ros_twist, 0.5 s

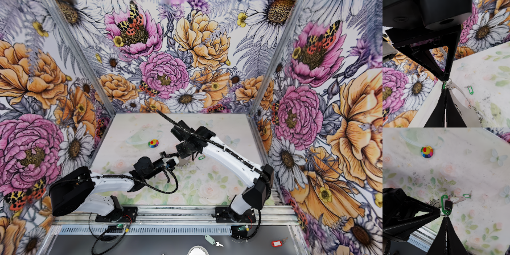R 240 -50 242, 38 22 -90, 50 -87 1, 2. L 238 -20 217, 57 -82 4, -63 -47 -62, 2. Camera -149 -83 875, 65 1 -76, 0 -100 0

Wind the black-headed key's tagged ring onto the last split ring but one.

right_twist: {linear: {x: 0.001, y: 0.003, z: 0.000}, angular: {x: -0.06, y: 0.10, z: -0.01}}
right_gripper: {position: 0.000}
left_twist: {linear: {x: -0.002, y: 0.002, z: 0.004}, angular: {x: 0.21, y: -0.37, z: 0.00}}
left_gripper: {position: 0.000}
